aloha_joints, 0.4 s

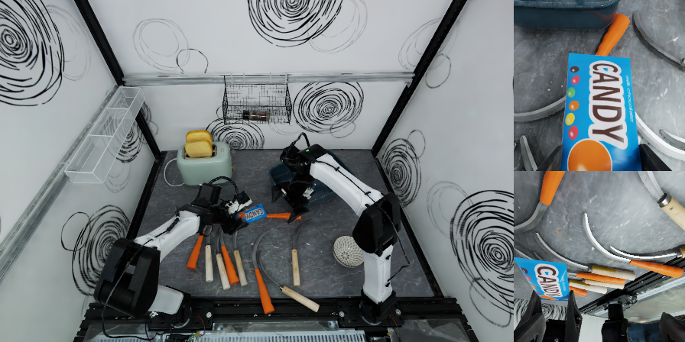R joints 32 117 112 -85 -27 89, 288 -33 181, -24 37 -90, -84 -54 0, 89. L joints -19 82 46 -19 31 34, 295 112 113, 29 -65 -70, -89 -45 4, 56. Camera -125 61 883, 65 -1 -76, -1 -100 0
[-0.324, 1.438, 0.800, -0.329, 0.537, 0.587, 0.63, 0.550, 2.039, 1.957, -1.489, -0.464, 1.560, 1.00]

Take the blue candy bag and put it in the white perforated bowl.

[-0.554, 1.312, 0.731, -0.218, 0.332, 0.320, 0.18, 0.546, 2.025, 1.940, -1.490, -0.502, 1.555, 1.00]
